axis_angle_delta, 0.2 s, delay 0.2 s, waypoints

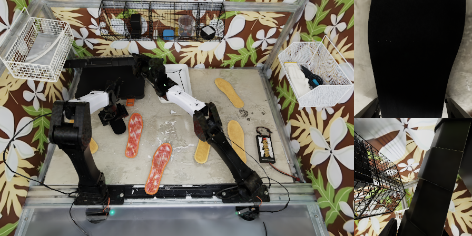R 579 188 219, 73 69 2, -28 31 -91, 40. L 363 290 14, 14 8 -99, 49 -87 0, 79. Camera -147 8 871, 52 -3 -85, -2 -100 2

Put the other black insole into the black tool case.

right position: 0.0 0.0 0.4; rotation: 0.11 -0.95 0.31 1.2; gripper: 3.6
left position: 0.0 0.1 -0.3; rotation: 0.65 0.59 0.48 0.8; gripper: 6.6
